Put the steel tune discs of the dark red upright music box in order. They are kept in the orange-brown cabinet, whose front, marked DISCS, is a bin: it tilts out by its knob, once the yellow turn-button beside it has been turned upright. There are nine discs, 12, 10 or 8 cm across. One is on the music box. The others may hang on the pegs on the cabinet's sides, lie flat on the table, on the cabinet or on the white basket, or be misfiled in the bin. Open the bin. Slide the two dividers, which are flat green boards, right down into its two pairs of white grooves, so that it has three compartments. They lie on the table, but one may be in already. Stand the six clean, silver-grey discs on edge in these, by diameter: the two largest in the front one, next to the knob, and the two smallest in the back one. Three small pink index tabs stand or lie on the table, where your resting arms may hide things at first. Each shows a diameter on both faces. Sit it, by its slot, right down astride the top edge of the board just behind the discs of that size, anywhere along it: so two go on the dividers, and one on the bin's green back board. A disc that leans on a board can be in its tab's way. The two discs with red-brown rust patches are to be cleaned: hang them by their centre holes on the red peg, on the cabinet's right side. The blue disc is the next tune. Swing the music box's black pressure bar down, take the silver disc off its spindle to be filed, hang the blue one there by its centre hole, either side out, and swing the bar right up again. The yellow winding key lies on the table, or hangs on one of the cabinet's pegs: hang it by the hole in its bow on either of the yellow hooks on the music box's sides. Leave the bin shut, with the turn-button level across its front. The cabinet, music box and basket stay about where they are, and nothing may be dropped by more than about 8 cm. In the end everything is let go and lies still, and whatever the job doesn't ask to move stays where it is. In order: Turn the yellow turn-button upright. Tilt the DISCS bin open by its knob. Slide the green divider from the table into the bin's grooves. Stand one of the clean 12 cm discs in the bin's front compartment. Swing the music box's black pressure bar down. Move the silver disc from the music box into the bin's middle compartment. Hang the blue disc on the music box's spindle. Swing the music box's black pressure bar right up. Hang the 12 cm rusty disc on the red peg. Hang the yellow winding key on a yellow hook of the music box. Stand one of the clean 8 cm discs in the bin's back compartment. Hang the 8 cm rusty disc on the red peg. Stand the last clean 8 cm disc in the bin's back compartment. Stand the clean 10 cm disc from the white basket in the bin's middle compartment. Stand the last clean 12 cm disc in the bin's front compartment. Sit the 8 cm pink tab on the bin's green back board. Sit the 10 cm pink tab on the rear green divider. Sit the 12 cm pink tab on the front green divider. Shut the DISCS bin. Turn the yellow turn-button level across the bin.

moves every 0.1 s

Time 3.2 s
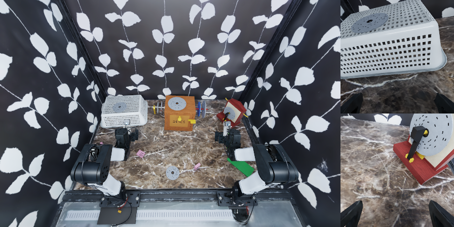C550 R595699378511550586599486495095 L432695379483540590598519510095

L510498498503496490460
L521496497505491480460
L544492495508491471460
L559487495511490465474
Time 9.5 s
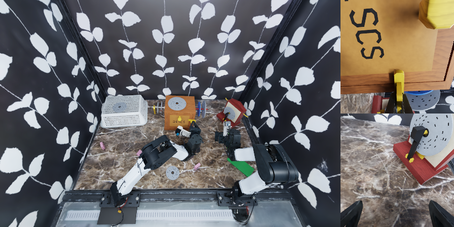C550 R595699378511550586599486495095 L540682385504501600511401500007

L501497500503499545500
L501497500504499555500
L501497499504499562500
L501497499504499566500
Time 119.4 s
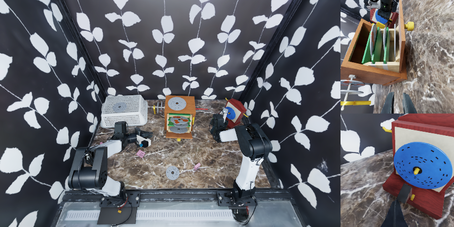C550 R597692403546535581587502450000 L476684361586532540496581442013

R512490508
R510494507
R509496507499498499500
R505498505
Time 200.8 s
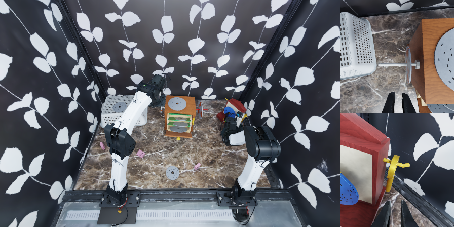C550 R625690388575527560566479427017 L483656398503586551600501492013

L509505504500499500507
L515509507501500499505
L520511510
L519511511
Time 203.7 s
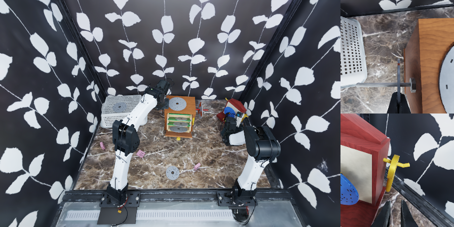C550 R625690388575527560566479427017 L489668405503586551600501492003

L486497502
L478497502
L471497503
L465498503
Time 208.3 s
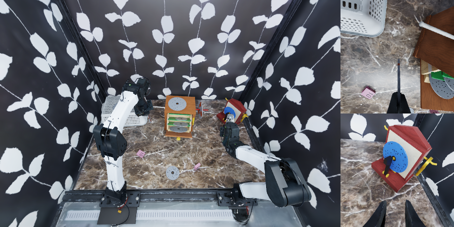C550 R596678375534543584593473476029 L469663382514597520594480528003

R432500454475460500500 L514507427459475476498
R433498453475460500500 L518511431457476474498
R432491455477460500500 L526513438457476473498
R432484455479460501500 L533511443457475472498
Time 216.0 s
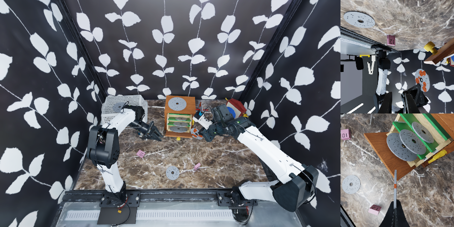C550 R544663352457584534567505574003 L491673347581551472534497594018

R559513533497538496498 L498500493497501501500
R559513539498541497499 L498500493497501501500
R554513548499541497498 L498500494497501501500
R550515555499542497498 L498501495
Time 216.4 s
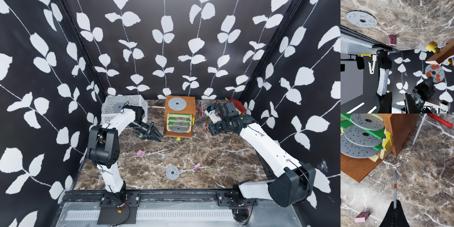C550 R561668363476587542590505542003 L491672346581551471535498594018

R540509561501538497499 L499501497
R534500565503535498498 L499501498
R525493564505529498499
R520492561504525498498
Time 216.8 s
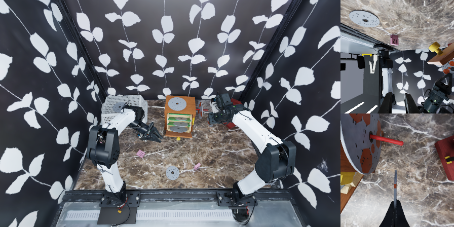C550 R568670382491589546599503513003 L490673345581551470535500594018

R515493552504520498499
R514495545502517499499
R514497532501513498498
R512496528502511499498
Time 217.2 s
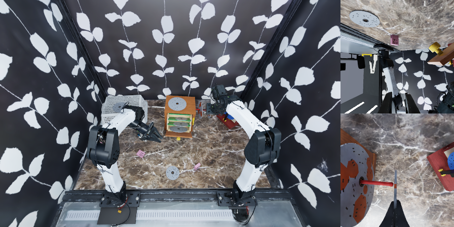C550 R568669396497587548600504500003 L490673345581551470535500594018

R508499514501508498499
R505500507500505498499
R503500503500504497498
R502500503500503497498
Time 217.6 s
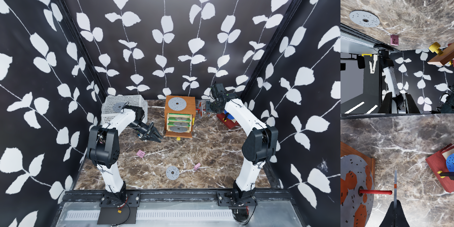C550 R568669399499587549600504496003 L490673345581551470535500594018

R502500503500502498499
R503501502
R505501502500502498499
R505501502500502498499
R505501502500502498499
R505500502500502498499
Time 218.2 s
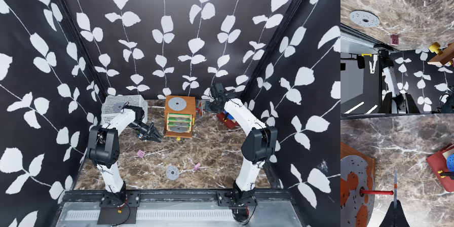C550 R568669399499588548600503495003 L490673345581551470535500594018

R504500502
R504500501
R503500501
hold
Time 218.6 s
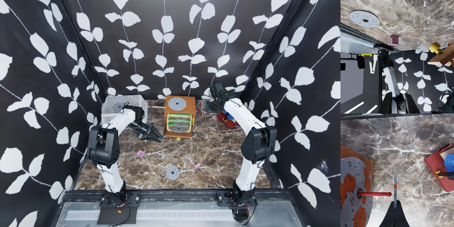C550 R568669399501587548600502494003 L490673345581551470535500594018

hold
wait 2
R498501500
R496501501
R495502502
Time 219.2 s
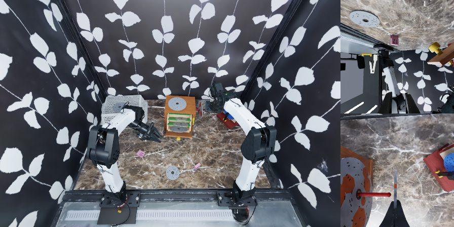C550 R569669399502588548600502493003 L490673345581551470535500594018

R493502502
R492502502
R490501502
R492499501
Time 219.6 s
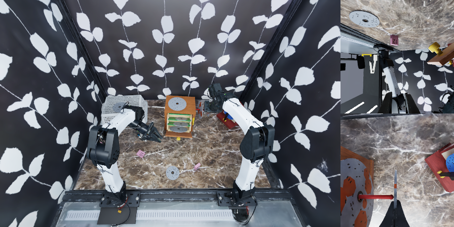C550 R567670400502588548600502493003 L490673345581551470535500594018

R494499501
R496499500
R496499500
R495499500
R495499500
R496499500
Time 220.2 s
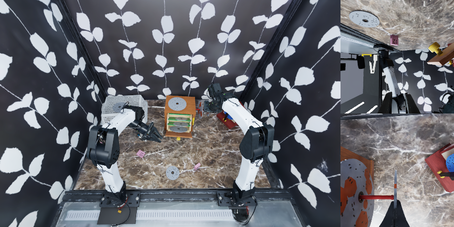C550 R567670400503588548600501493003 L490673345581551470535500594018

R496499500
R496499500
R496499500
R497499500
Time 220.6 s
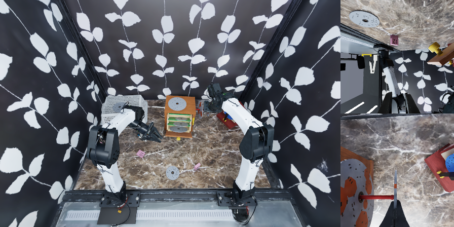C550 R567670400503588548600501492003 L490673345581551470535500594018

R497499500
R497499500
R497499500
R497499500
R497499500
R497499500
R498499500
R498499500
R498499500
R498499500
R502497499
R506495497
R508493496
R510491495
R510490495
R510491495
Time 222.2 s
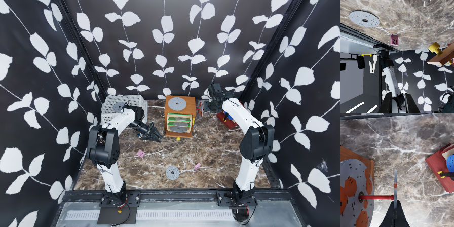C550 R567670400502588548600502493003 L490673345581551470535500594018

R510491495
R510491495
R510491495
R510491495
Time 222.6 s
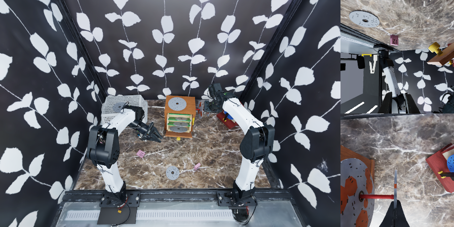C550 R567670400501588548600503494003 L490673345581551470535500594018

R509491496
R508493497
R507498498501502497499
R507502499500502497499
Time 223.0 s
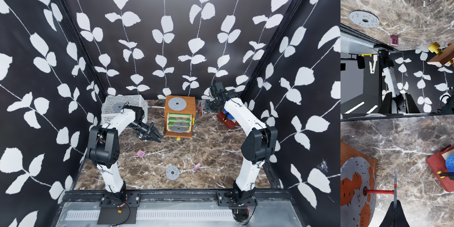C550 R567667399499587549600504495003 L490673345581551470535500594018

R506503500500502498499
R505504500499502498499
R505504500
R504504500
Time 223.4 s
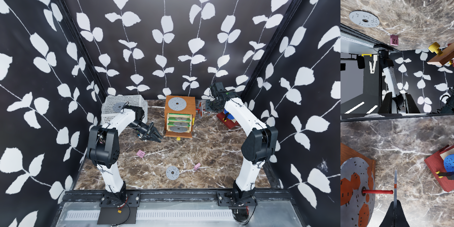C550 R568667399500587549600503494003 L490673345581551470535500594018

R503504500
R502504500
R501504500
R500503500
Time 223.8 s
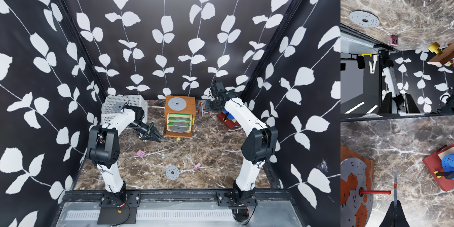C550 R569667399502587549600502494003 L490673345581551470535500594018

R499503500
R499503500
R499503500
R499503500
R499502500
R499502500
R499502500
R499502501
R499502501
R499502500
R499502500
R499502501
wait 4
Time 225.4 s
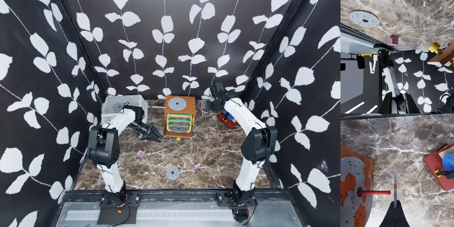C550 R569668399502588548600502493003 L490673345581551470535500594018

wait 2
R497499500
R495499500
R494499500
R494499501
R493498501
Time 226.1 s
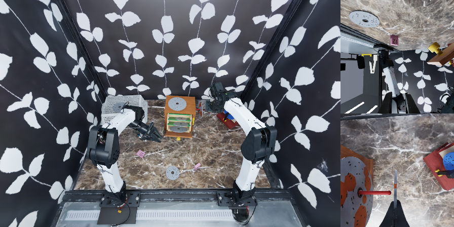C550 R569668399502588548600502493003 L490673345581551470535500594018

R492497501
R492496501
R492494502
R492493502
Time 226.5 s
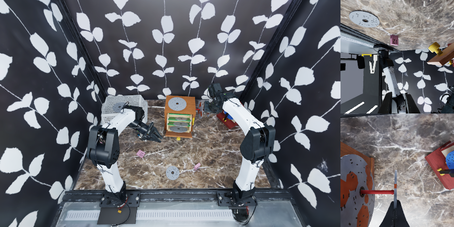C550 R567669398502588547600501493003 L490673345581551470535500594018

R492493503
R491493503
R489493503
R487493503503498501499
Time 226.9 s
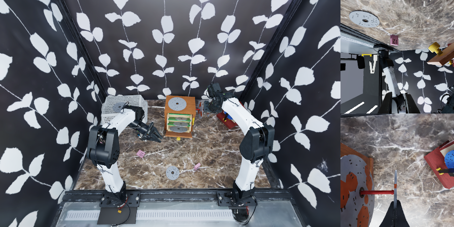C550 R567669398504588547600500491003 L490673345581551470535500594018

R485493503503498501499
R486493504503497502499
R486493504502497502499
R486492504502497503499
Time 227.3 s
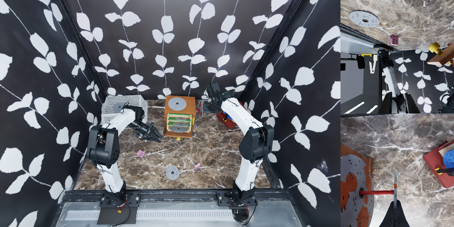C550 R567669398506588547600498491003 L490673345581551470535500594018

R487493504503497503499
R487493503503497503499
R486493503503497503499
R487493503503497503499
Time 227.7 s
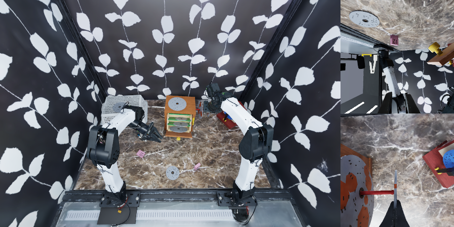C550 R567669398506588546600498490003 L490673345581551470535500594018

R487493503503497503499
R488493503503497504499
R488493503503497504499
R488493503503497504499
R489494503503497504499
R489494503503497504499
R489494503503497503499
R489494503502497503499
R490494503502497503499
R490494503502497503499
R490494503502497503499
R490495503502497503499
R490495503502497503499
R490495503502497503499
R490495503502497503499
R490495503502497503499
R490495503502497503499
R504498502501499502499
R518500500500501500499
R518500500
